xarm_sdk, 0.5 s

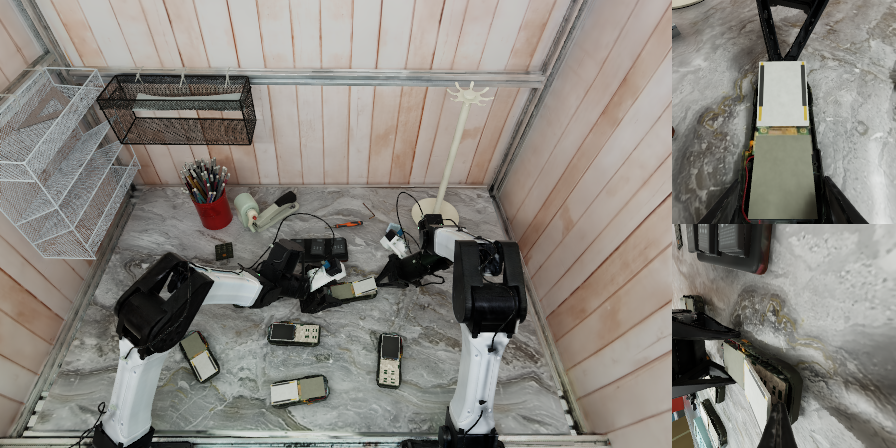R 383 -185 31, 1 73 -68, 20 -67 -71, 0. L 363 -76 16, 15 -81 -57, -98 -19 0, 54. Camera -120 -73 870, 64 -1 -77, -1 -100 0
right.set_servo_cartesian([383.3, -185.0, 31.5, -133.7, -8.7, 7.3])
right.set_gripper_position(0)
left.set_servo_cartesian([362.8, -75.7, 15.7, -179.8, -55.2, -79.3])
left.set_gripper_position(486)

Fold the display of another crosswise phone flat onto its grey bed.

right.set_servo_cartesian([372.9, -141.4, 63.1, -132.9, -14.1, 7.7])
left.set_gripper_position(412)
